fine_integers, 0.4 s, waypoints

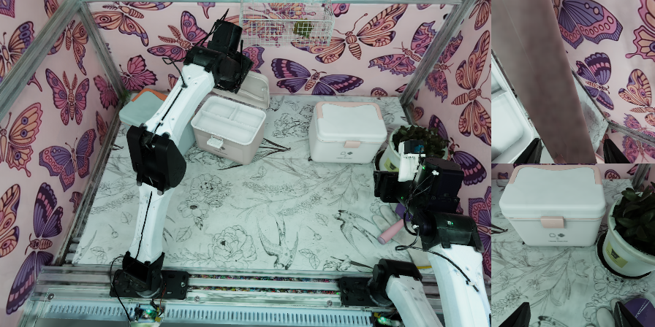R 242 -312 211, 82 0 -57, 1 -100 0, 70. L 551 77 269, 68 -27 -68, 51 -49 71, 49. Camera -161 37 842, 56 3 -83, 4 -100 -1
24218,-31219,21115,-27787,-82,-14615,6968,55068,7669,26889,21764,10834,7082,4923

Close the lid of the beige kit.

24247,-31182,21041,-27759,-107,-14551,6967,53000,8679,27718,21526,10618,7196,4400
